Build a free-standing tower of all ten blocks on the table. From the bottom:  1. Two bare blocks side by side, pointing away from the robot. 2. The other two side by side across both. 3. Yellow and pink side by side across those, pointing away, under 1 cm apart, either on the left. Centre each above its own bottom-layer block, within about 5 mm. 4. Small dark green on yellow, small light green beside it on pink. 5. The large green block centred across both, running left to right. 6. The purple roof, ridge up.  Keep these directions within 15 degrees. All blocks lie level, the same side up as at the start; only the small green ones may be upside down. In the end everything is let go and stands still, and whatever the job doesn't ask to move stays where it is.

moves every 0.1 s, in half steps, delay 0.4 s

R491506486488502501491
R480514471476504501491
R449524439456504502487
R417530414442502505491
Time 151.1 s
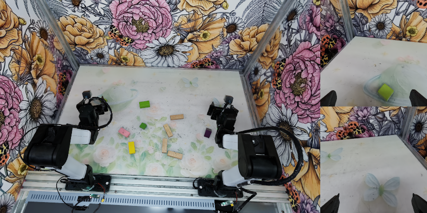C559 R587703375526530592596496474094 L415695378476527593597505524093

R392534398430498508487
R390540386422500510491
R389548378416504509487
R389550374414506507491
R389554370412508507487
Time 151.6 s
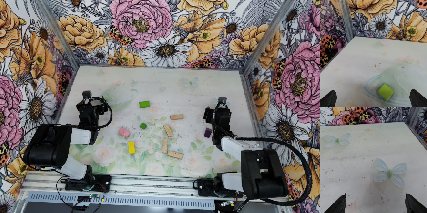C559 R576704367522546586598493479076 L415695378476527593597505524093

R389558368410508505492
R389552368410508505500
R383540370414508507500
R387530378420508506500
R389524384424508504500
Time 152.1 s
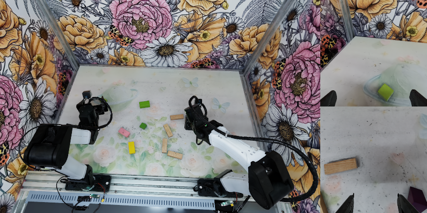C559 R545708349509580559600495492055 L415695378476527593597505524093

R414522403438506501500
R436518421450506499500
R471514444466506496500
R492510460478506493500
R510510469483504491500
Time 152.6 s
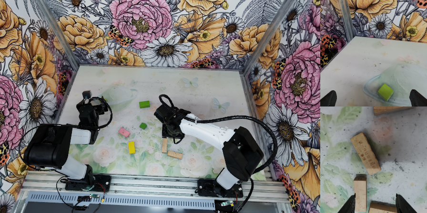C559 R516713330501598519600500496053 L415695378476527593597505524093

R516510471487502489500
R517510475487500489500
R515508475489500491500
R515508477489500491500
R515506477489500491500
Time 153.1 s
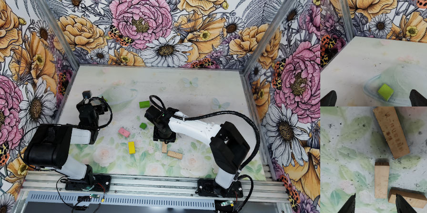C559 R508714325499600506600502494053 L415695378476527593597505524093

R515506477489500491500
R515506479489500491500
R513506481492500492500
R507504488496500494500
R504500494
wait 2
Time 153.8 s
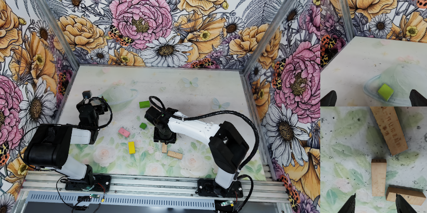C559 R509715323501600503600499494053 L415695378476527593597505524093

hold
hold
hold
R498504504
R496510506502502502500
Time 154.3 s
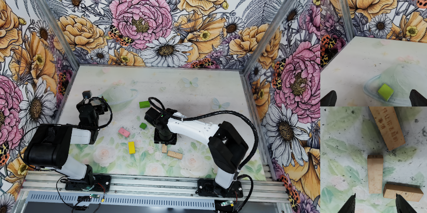C559 R510715321503600501600497494053 L415695378476527593597505524093

R494524506502504504500
R494534508504504504500
R500548504
R504556500
R506552500500502500500
R504544500
R504532500
R506524498500502500500
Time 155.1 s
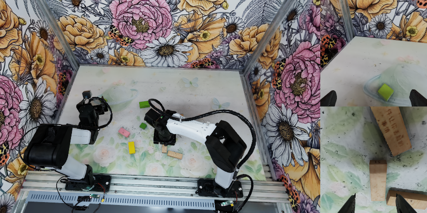C559 R509720322503600502600497493053 L415695378476527593597505524093

R504516500
R504514500
R504510500
R504508500
R504508500
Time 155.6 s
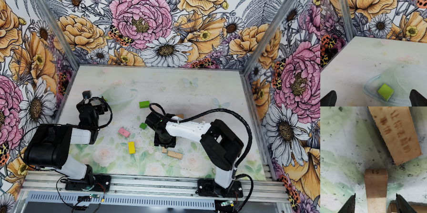C559 R510726321503600501600497492053 L415695378476527593597505524093

R504508500
R506508498
R506506498
R504504498
hold
hold
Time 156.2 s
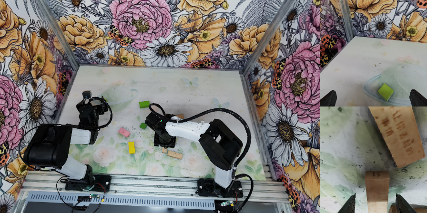C559 R509727321503600501600497492053 L415695378476527593597505524093

R502500500500500500460
R502500500500500500460
R502498500500500500478
R500498498500500500489
R500498500500500500489
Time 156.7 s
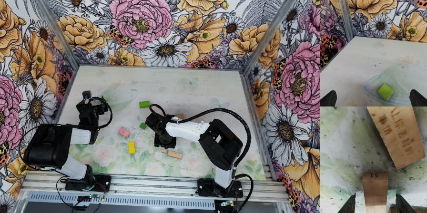C559 R510727321503600501600497492044 L415695378476527593597505524093

R500498500500500500489
R500478502502500502490
R498458502504500504490
R498440500
R494422502504500506490
R474430495504498506490
R459448484504496506490
R442476459502494502490
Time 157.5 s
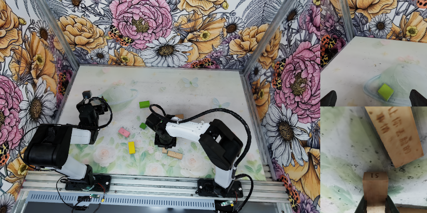C559 R511727320504600501600496492024 L415695378476527593597505524093

R431494442500492500490
R435510450500494500490
R446524463
R469528482
R480526495502502502490
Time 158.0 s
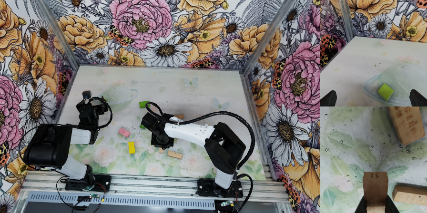C559 R505719317502600502600499495024 L415695378476527593597505524093

R488518499
R496518498500500500490
R498512496
R496508498
R496504498
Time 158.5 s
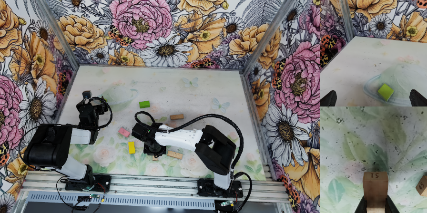C559 R498724310503600501600497497024 L415695378476527593597505524093

R496502498
R496502498
R496504498
R496502498
R496502498
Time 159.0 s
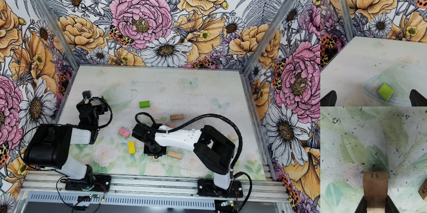C559 R498725310503600501600497496024 L415695378476527593597505524093

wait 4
R502508500498500496490
R506518498498500494490
R502502500500500500516
R494478504504500506516
R494480504502500506512
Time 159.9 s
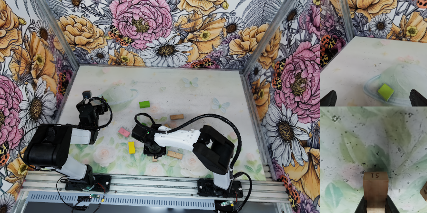C559 R498726310503600501600497497024 L415695378476527593597505524093

R498484502
R498468502
R498450502
R500430504
R500412508502500506500
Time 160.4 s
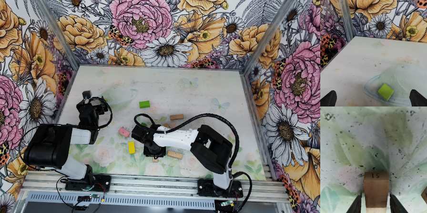C559 R498727309505600500600495497038 L415695378476527593597505524093

R512420531504498506507
R529436552504496504507
R559460585502492500514
R576472612502488498511
R583480628500482498516
R583490632498476498511
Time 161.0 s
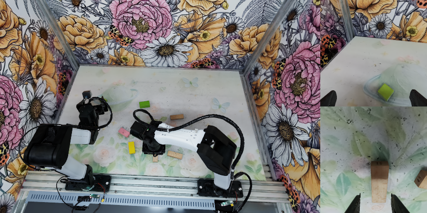C559 R497719311502600502600498497043 L415695378476527593597505524093

R583498630498472496517
R585500625498470496511
R577496620500472498516
R571496616500472500511
R557504591500474500513
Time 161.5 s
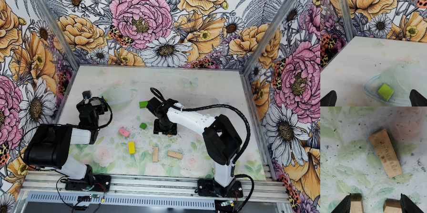C559 R512716336502600502600498497068 L415695378476527593597505524093

R548510569500478498507
R532510536498482498500
R515504521500486498500
R508500506500488498500
R508500500498492498500
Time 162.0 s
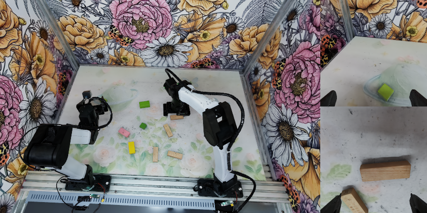C559 R526718360502600503600498505091 L415695378476527593597505524093

R508498500498494498500
R508498500
R508498500
R508498500
R508498500
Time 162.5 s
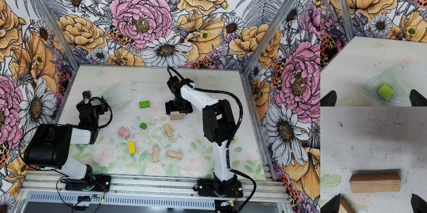C559 R529720363502600502599497510092 L415695378476527593597505524093

R508498502
R506498502
R502498502
hold
hold
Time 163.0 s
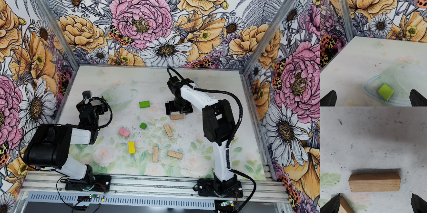C559 R529720363503600501599497512092 L415695378476527593597505524093

hold
hold
hold
R500504504502502502500
R498510506
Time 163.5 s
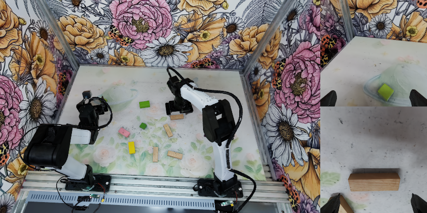C559 R529720363503600501599497513092 L415695378476527593597505524093

R496522506
R496534506504504502500
R498542502
R500544496500504500500
R500534498
R500526498
R500518496
R500514496
R500510496
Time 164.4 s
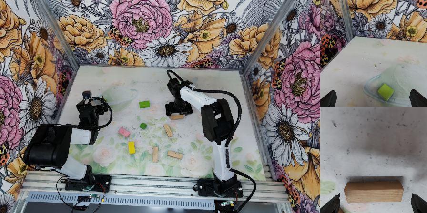C559 R529724363503600502599497513092 L415695378476527593597505524093

R500508496
R500508494
R500508494
R502506496
hold
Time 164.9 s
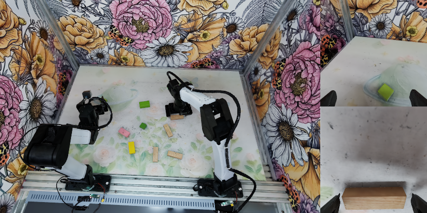C559 R529726364503600502599497513092 L415695378476527593597505524093

hold
hold
hold
hold
R500498498498498500471
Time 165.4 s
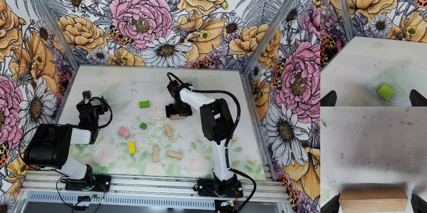C559 R530727363503600502599497511092 L415695378476527593597505524093

R500498498498498500471
R500498500498498500484
R500498498498498500489
R498498498498500500489
R498498500500498500489
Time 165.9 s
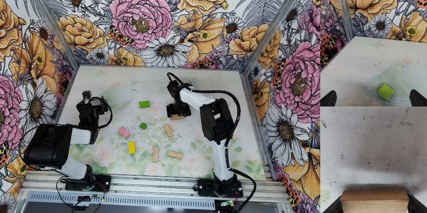C559 R529728363503600502599497511077 L415695378476527593597505524093

R498470502502500502490
R498442502504500502490
R494422504506496504490
R488408507510494505490
R471418480510476505490
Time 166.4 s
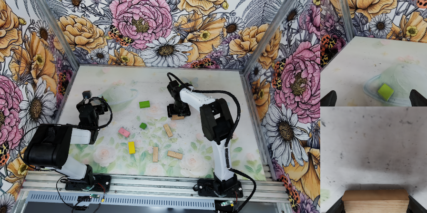C559 R530727363503600502599497511075 L415695378476527593597505524093

R455434452510458505490
R429458410506430504490
R411478381504408500490
R401486371504396500490
R399486375506392504490
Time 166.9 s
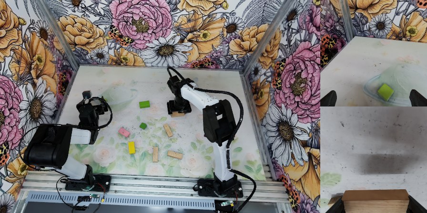C559 R528718363502600504599497515075 L415695378476527593597505524093

R401484381508392506490
R403484383506392508490
R402486389506396508490
R402490393506398508490
R419514414504416506490
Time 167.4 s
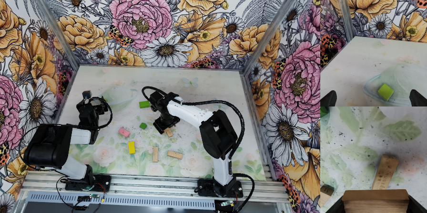C559 R513716337502600503574497567075 L415695378476527593597505524093

R432534434504430506490
R458552464502456504490
R479568481500472500490
R497560490498486498490
R502544494498492498490
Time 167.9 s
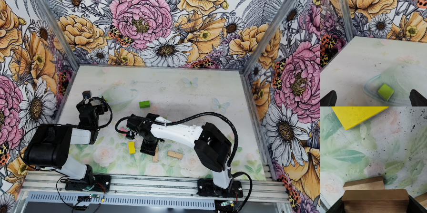C559 R496715315498600504519496598075 L415695378476527593597505524093

R498524496
R496514498
R498514496
R500514496
R500514496
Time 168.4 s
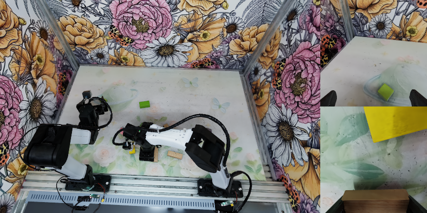C559 R494724312499600503505497600075 L415695378476527593597505524093

R502514496
R502512496
R500508496
R498502496
hold
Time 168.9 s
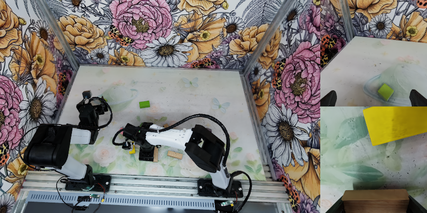C559 R493724313498600504504496600075 L415695378476527593597505524093

hold
hold
hold
R504510498498500498490
R506520498498500494490
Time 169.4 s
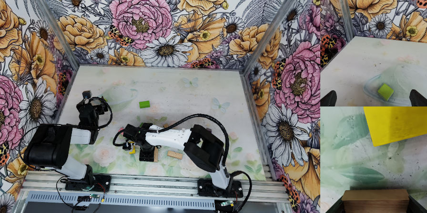C559 R493726312498600503504497600075 L415695378476527593597505524093

R502502502500500498515
R496482504502500504515
R494478506502500506512
R496484504
R496466504
R498448504
R496428506504500506500
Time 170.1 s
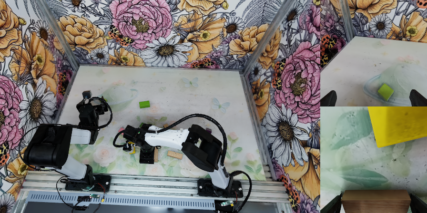C559 R494728312500600502503498600088 L415695378476527593597505524093

R492406508507500510500
R513412509507506512496
R540426506507510510500
R592454501504520506489
R630474497502528502491
R640486500502532502487
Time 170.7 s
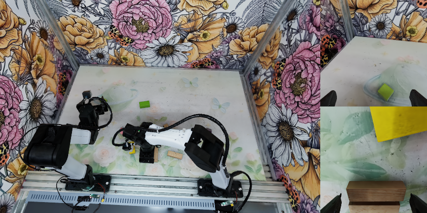C559 R494722312499600503503497600088 L415695378476527593597505524093

R622484505506532508491
R589492509509526510487
R569502510506522508491
R537504512506516506487
R519502511504510504492
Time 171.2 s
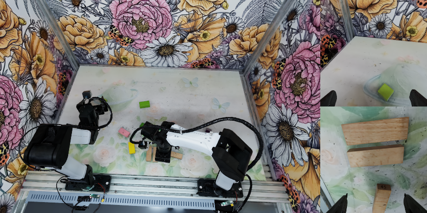C559 R515717309500600502514498599071 L415695378476527593597505524093

R505502510504506502500
R502504508502506500500
R502504506
R504502506
R504502506
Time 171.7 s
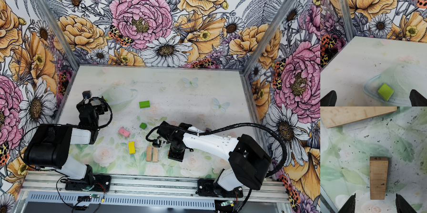C559 R527719308499600503524497597053 L415695378476527593597505524093

R504500506
R504500506
R504500506
R502500504
R502500504
R502498504
R502500504
R502498504
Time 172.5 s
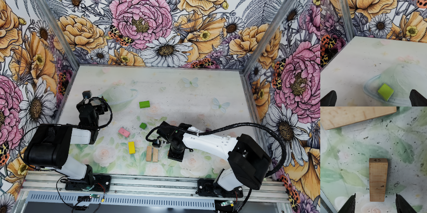C559 R527720308499600503524497597053 L415695378476527593597505524093

hold
hold
hold
hold
R496504502
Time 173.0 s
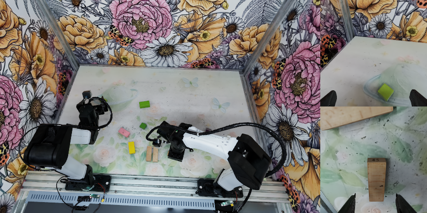C559 R527720309499600503526497597053 L415695378476527593597505524093

R492508506502500502500
R492520508502502504500
R491530511
R494536506
R496536502500502500500
R498526500
R498518500500502500500
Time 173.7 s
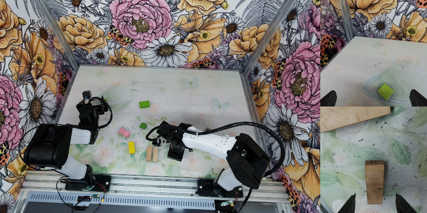C559 R527721310499600504526496596053 L415695378476527593597505524093

R498510500
R498506500
hold
hold
hold
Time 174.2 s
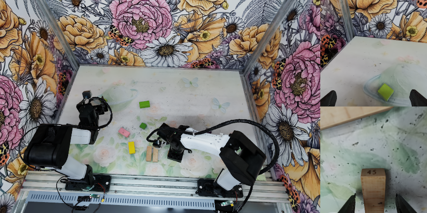C559 R527727310500600504527496596053 L415695378476527593597505524093

hold
hold
hold
hold
hold
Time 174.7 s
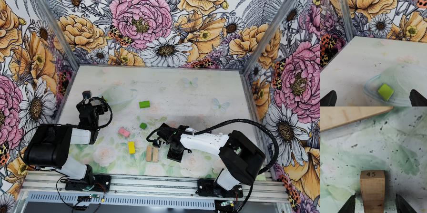C559 R527727310500600504528496596053 L415695378476527593597505524093

R500500498500500500460
R500500498500500500460
R500500500500500500478
R500500500498500500489
R500500500498500500489
R500500498500498500489
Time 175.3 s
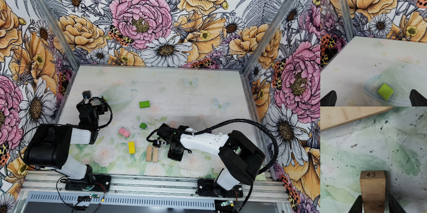C559 R527727310500600504528496596030 L415695378476527593597505524093

R498480498
R498458500502498504490
R500436500
R494414502
R468420510502494506490
R453436511500490502490
R420466510498480498490
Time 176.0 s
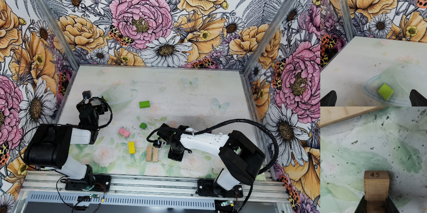C559 R528726309501600503528497596024 L415695378476527593597505524093

R396488510496470494490
R385498512498468496490
R385496516500468500490
R409500515502474504490
R429506512502478504490
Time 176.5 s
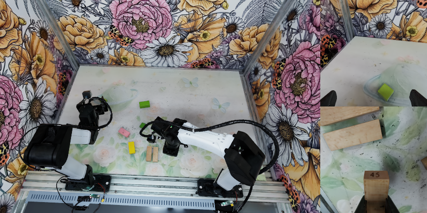C559 R518716313498600505523496597024 L415695378476527593597505524093

R462516504502484502490
R476518503502488502490
R486512501502492502490
R494510498500492502490
R496506496500494500490
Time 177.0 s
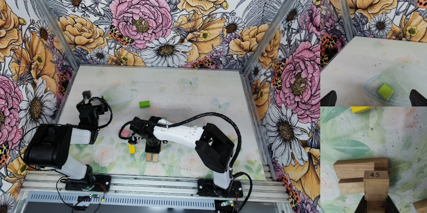C559 R500719316499600504508496600024 L415695378476527593597505524093

R498504496500494500490
R496502496
R496500496
R496500496
R496500496
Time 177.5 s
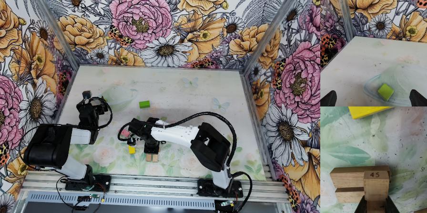C559 R499722316499600503506497600024 L415695378476527593597505524093

R496500496
hold
hold
hold
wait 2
R504510500498500498490
